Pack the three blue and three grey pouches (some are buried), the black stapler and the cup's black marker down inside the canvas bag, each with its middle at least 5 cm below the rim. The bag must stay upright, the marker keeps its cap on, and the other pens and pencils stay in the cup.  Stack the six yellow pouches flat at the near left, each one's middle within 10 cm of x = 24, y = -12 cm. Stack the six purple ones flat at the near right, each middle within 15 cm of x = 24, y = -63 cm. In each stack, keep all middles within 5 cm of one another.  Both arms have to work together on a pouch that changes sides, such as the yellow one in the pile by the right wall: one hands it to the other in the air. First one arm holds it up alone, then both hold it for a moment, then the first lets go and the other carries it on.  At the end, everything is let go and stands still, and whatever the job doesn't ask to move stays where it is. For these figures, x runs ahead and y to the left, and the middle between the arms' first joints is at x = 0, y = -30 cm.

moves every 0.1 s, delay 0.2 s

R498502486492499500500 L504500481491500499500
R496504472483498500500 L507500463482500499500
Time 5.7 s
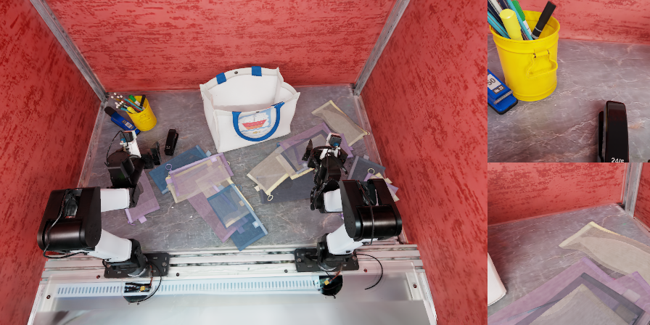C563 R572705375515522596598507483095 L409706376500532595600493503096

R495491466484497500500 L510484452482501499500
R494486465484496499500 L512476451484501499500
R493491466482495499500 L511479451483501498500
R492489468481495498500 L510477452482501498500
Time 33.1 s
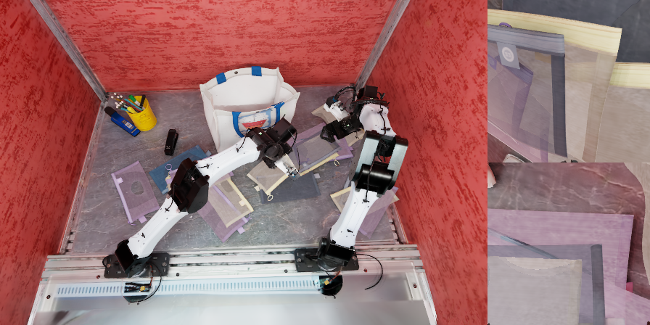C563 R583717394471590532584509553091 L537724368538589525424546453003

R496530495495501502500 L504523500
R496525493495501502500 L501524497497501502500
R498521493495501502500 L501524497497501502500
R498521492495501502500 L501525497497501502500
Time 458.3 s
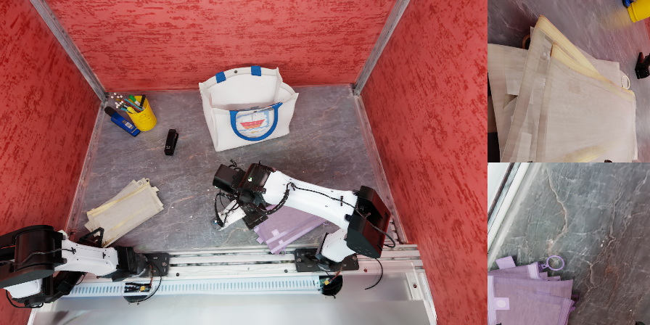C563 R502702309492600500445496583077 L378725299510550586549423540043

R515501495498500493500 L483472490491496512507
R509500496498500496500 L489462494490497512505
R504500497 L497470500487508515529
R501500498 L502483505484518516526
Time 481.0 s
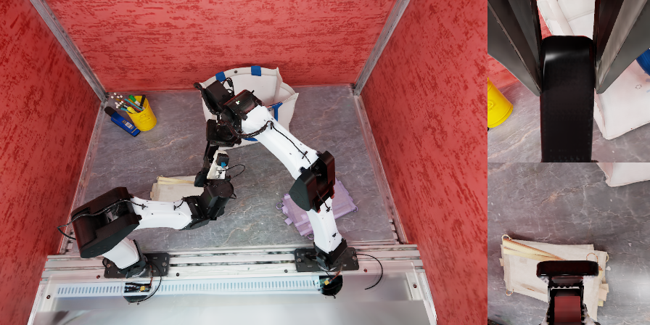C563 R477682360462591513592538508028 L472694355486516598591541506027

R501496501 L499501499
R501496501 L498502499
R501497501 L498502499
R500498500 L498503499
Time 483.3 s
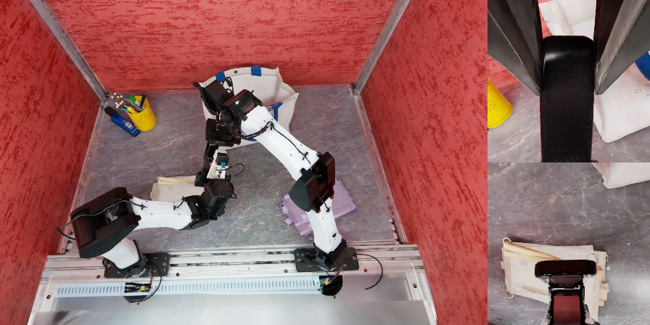C563 R477681360463592514593537506027 L472693355486515598592540507028

R500503500501496500490 L503502486499501500506
R501504499501495499490 L513497471499505498500
R502505499502494498490 L521492459499508497500
R507489492506489498490 L502502459492513496474
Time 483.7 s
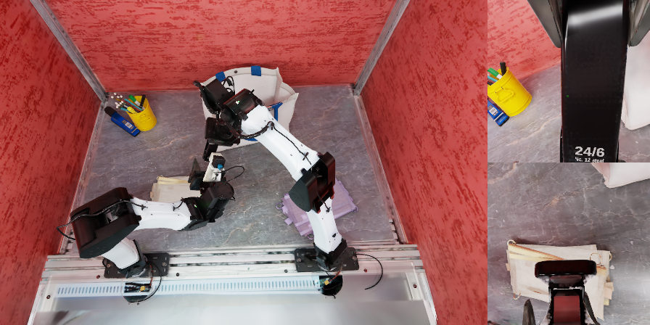C563 R476680360462591515592538503027 L467696351477515596587547513059

R511473486510484498490 L478516467484516497474
R515446486519480502490 L456522492476509495486
R518427488526477506490 L455524512470504493500
R517417506533478510490 L468511536471499488500
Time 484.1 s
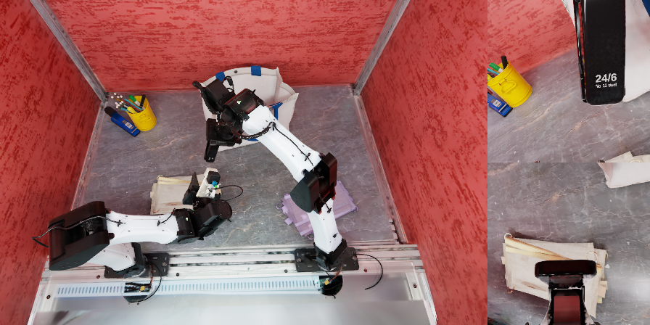C563 R478677359461591515592537513027 L461696340483520597587548505034

R515417522537479512490 L480502548473498485500
R514428545539482512490 L492488557478498481500
R511438559540484511490 L497480562482500479500
R512451566540484506490 L495483562484502480500
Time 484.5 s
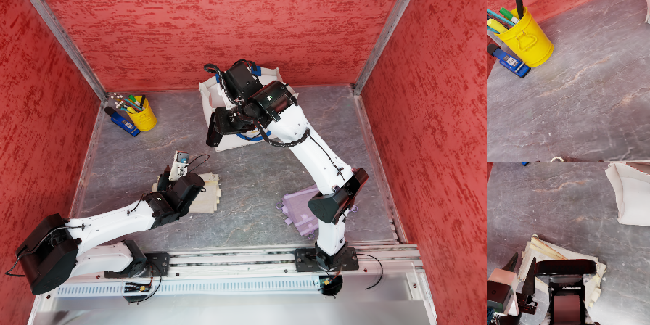C563 R485650361446577534582539543027 L437697354468545583590541513034

R512456569540483503490 L491487561485504481500
R516473572538481497490 L489488562487505480500
R519493575534481492490 L488487563489506478500
R522519569526482486490 L486487565492506477500
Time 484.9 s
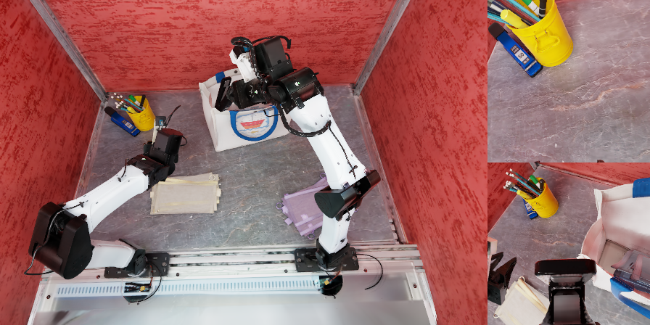C563 R493639378439562549575527560027 L425693370464559572593531521034

R524532563520483482490 L486487566494506476500
R522533552516484483490 L484485568499506477500
R521529543513486485490 L482482570503505478500
R517522531509490490490 L496483552505507484500
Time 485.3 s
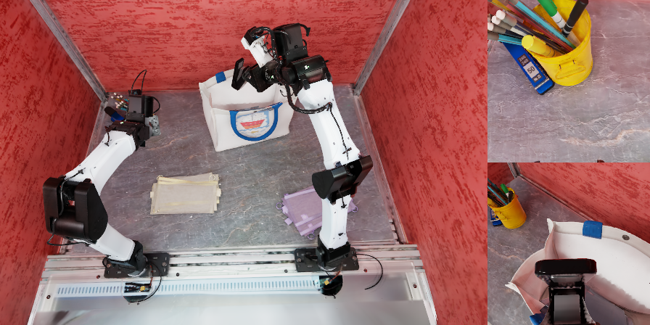C563 R505646401441559554569501573027 L408690391468572561594515531034

R511515526507493494490 L510484535506509490500
R501517523499499504490 L522487519506511493500
R493521522492504513490 L527487517506512494500
R491527521483507521490 L526485518507511494500
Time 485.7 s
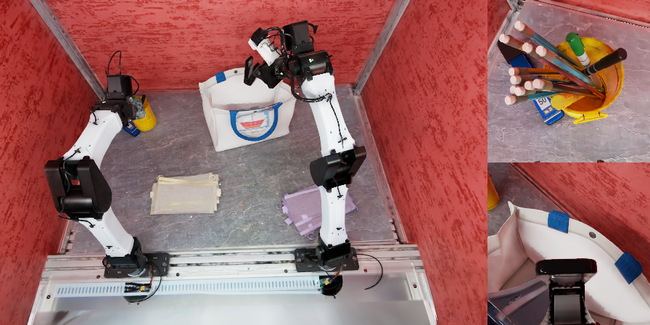C563 R511651408443561555565492576027 L399689400470574560593508536034

R493530522476508527490 L525485518507511494500
R495541525478506521490 L525485518507511494500
R496548526483503513490 L524485518507511494500
R492553522493497499490 L522486517507510495500
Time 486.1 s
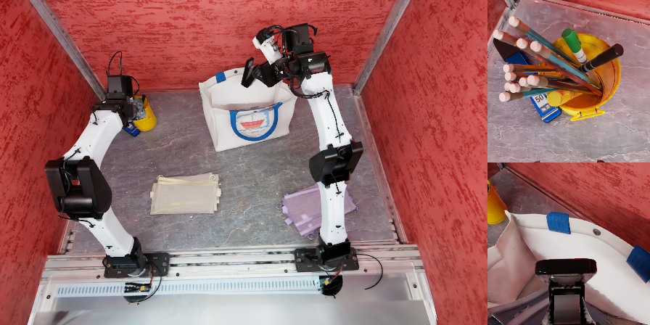C563 R510657413438560550570515570027 L400689400472575560593507535034

R488553520502493489490 L516490514506507496500
R488555517508489482490 L510495510503505497500
R487558514511486476490 L505499506501503498500
R487562512511484474490 L502500503
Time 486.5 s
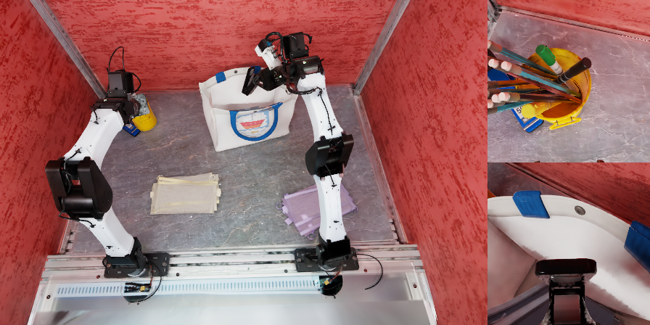C563 R511674419439566544571520568027 L405685404479572566596502528034

R489567513510484473490
R493566511508485474490 L498501499
R495562509507486475490 L498500499
R496552506506488480490 L498500499
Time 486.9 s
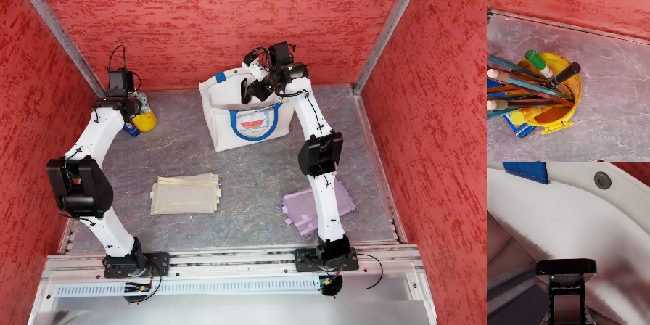C563 R506689420449576541561498579027 L406685405481572566597501526034

R495543504504490484490 L498501499
R496537504502493489490 L498500499
R497538504500496491490
R498538504499497492521
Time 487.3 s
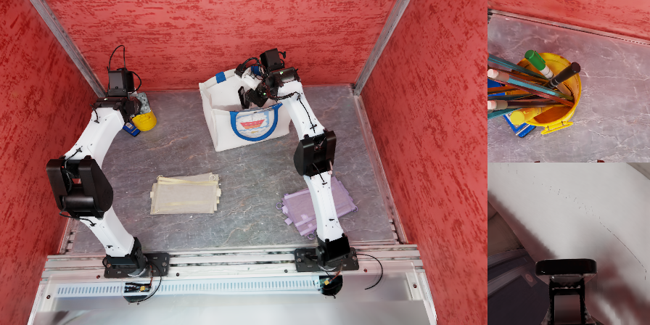C563 R505693420454579541553487584027 L406685405481572566597501526034

R499539504498498493521
R499539503498498493519
R500541501496499493500
R501538499495499493500
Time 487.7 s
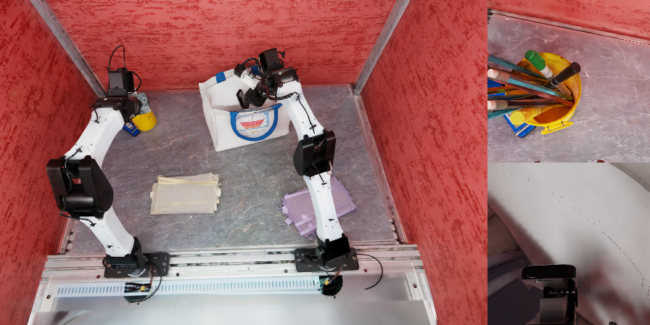C563 R504693421455578544552483584047 L406685405481572566597501526034

R501530498495499495500
R501523497495500497500
R501513496496500499500
R509486499499504503500
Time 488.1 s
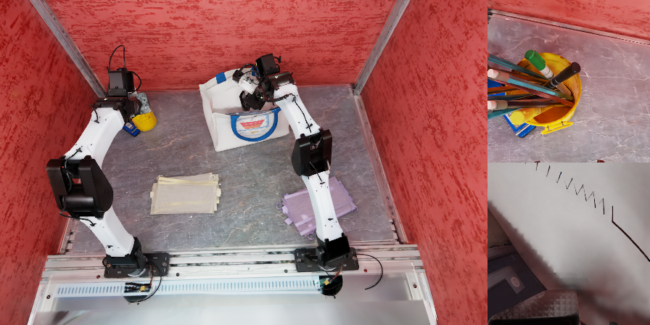C563 R504701422459581542550482584047 L406685405481572566597501526034

R517465502502508506500
R524445503505510509500
R529425504508512512500
R529404501513510513500
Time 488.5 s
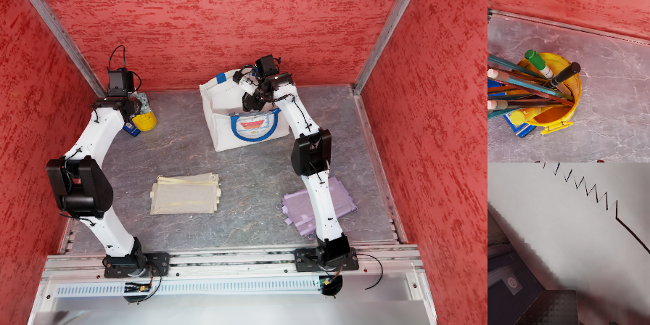C563 R505702422459581542552483584047 L406685405481572566597501526034

R523389498518508514500
R506400478518499509500
R493418463518493504500
R487438449516491502500
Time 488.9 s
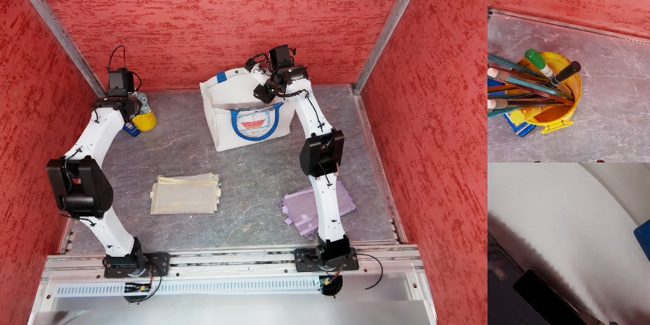C563 R515683422459576551561481577047 L406685405481573566597501526034

R481447445517490501500
R502447442507503504500
R526443443498516508500
R547452442490527509500
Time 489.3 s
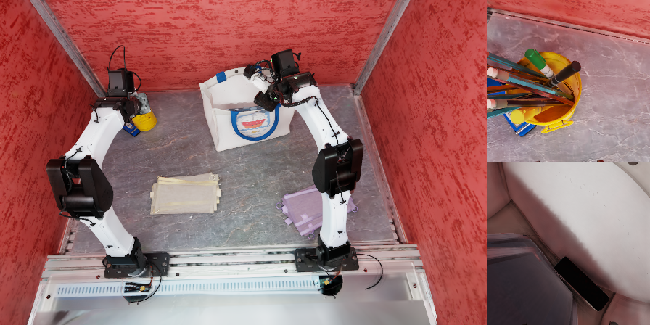C563 R513678404457576550554478581047 L406685405481573566597501526034

R559466439484533508500
R563484438482536505500
R562494437481536504500
R560502436481536502500
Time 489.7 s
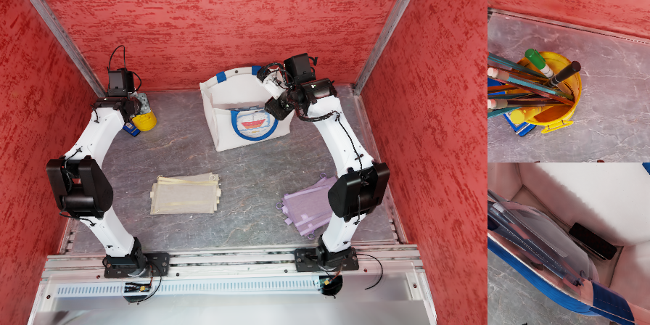C563 R527668385467581549573489567047 L406685405481573566597501526034

R559504437482537501500
R557504437484538500500
R556504435485538499500
R553500438489537499500
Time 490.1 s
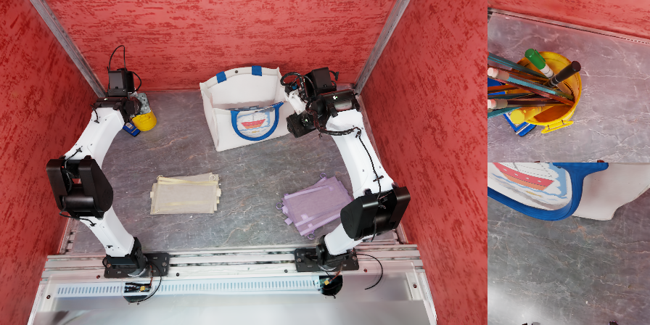C563 R545674366484592537591500541047 L406685405481573566597501526034

R550497441493535499500
R534493460498525499500
R518491477501515500500
R507490492503508501500
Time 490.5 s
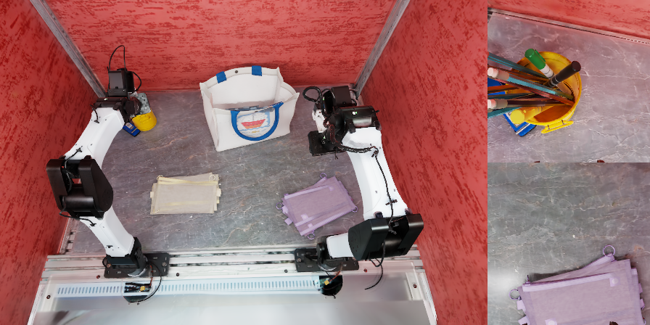C563 R560677348497596527600500510047 L406685405481573566597501526034

R503491497504506501500
R502490498504505501500
R502490498504504501500
R502490498504503501500
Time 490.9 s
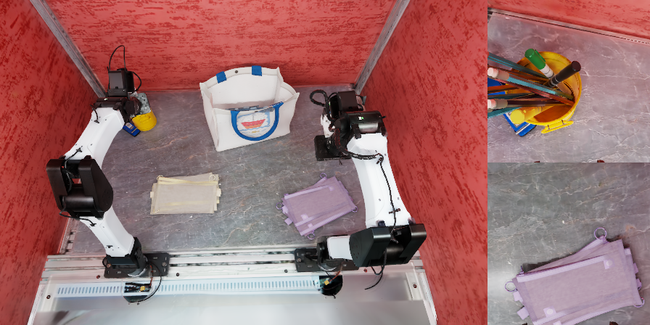C563 R561677347499597526600500505047 L406685405481573566597501526034

R502491499504502501500
R501494500503501500500
R501496501
R500498502
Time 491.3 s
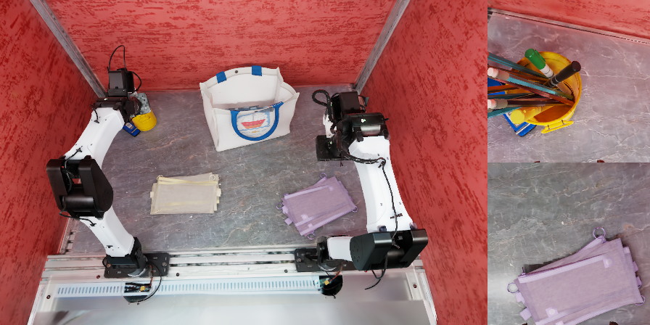C563 R562675346499596529600500503047 L406685405481573566597501526034

R500499502
R500499502
R500499502
R500499502
R500499502
R500499502
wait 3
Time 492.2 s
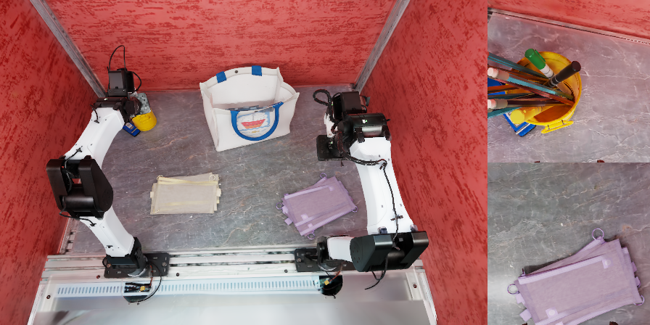C563 R562674346499596529600500503047 L406685405481573566597501526034

L498502511501503512500
L495504521502507524500
L496509529503509531500
L499515533502511532500
L500518531501510530500
L499519529500509528500
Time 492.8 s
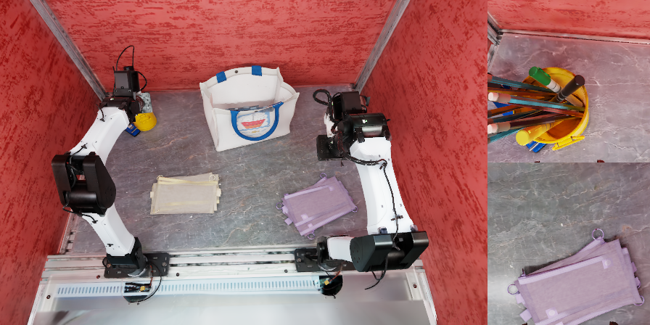C563 R562674346499596529600500503047 L406688411472567569596522519034

L495522531500506518500
L492526534500503510500
L489524533501501504500
L488521528
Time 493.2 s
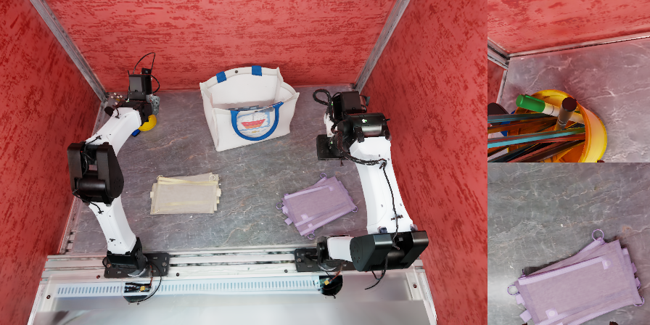C563 R562674346499596529600500503047 L406696419465562570591540510034

L485518522
L487516521
L493512516
L498510510
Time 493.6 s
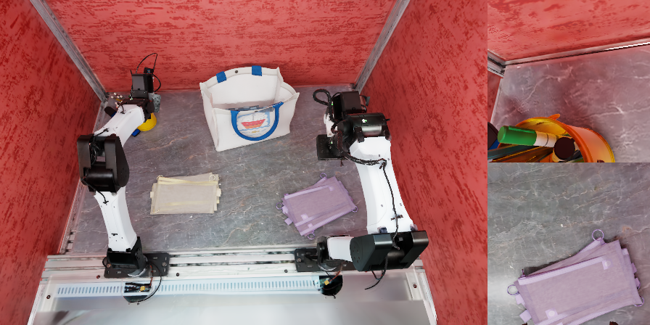C563 R562674346499596529600500503047 L402701426463561570590542511034

L500507506500501500466
L501506505500501500466
L500506504500501500486
L500509503500501500487
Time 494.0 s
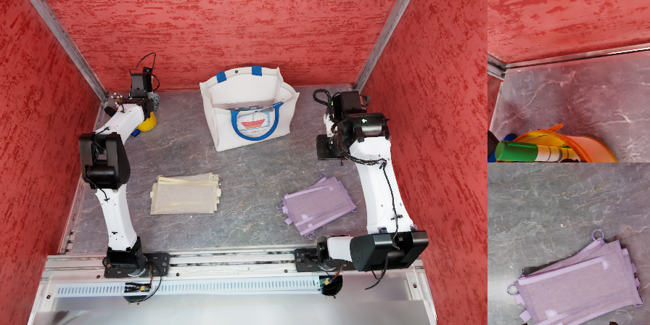C563 R562674346499596529600500503047 L401702428463561570590542511014

L501508503500501500488
L500508502499501500488
L500508500
L500508499
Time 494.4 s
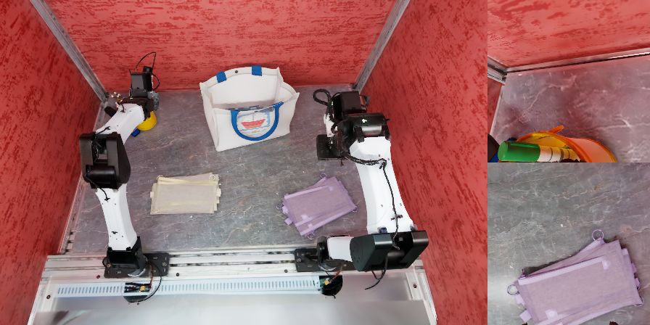C563 R562674346499596529600500503047 L401701429463560571590542511013

L500507498
L500507498
L500507498
L500507497
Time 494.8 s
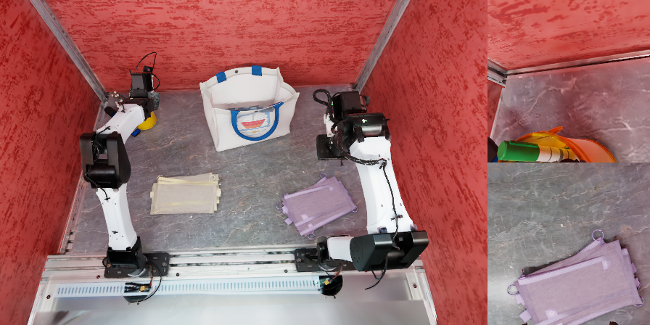C563 R562674346499596529600500503047 L401701429463559572590543511013

L500507497
L500507497
L500507497
L500507497
L500507497
L500507497
L500506497
L500506497
L500506497
L502501497
L504496498499499500490
L507488498
L511481498
L514471498
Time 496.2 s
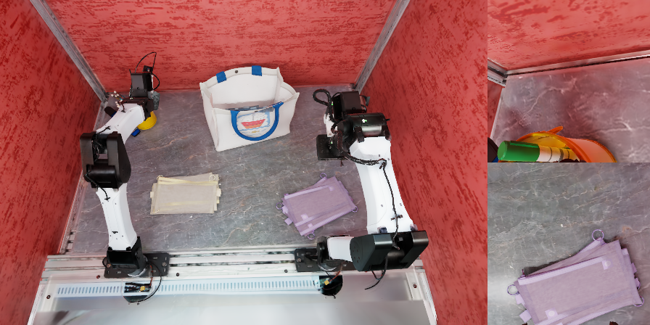C563 R562674346499596529600500503047 L401701430463560571590543511013

L518461499
L523449501503499502490
L525437503506499502490
L525429504508498503490
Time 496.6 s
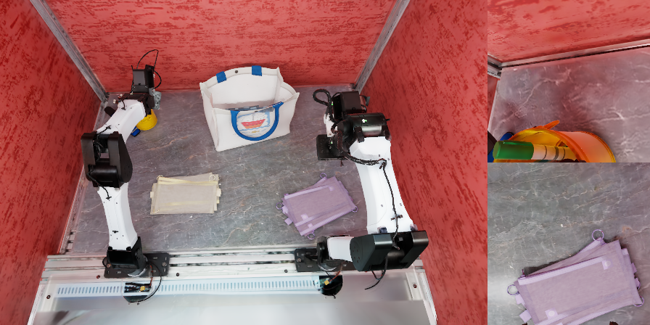C563 R562674346499596529600500503047 L404701428464565567590542508013

L524427502509498503490
L524423505512498502490
L526420508515498502490
L517435507514498502490
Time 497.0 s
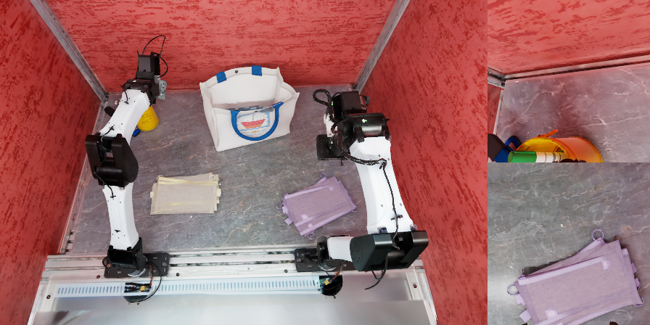C563 R562674346499596529600500503047 L412687430465564568591542507013

L510451503511498501490
L503467499508497501490
L500469500508497501490
L499466501510497502490
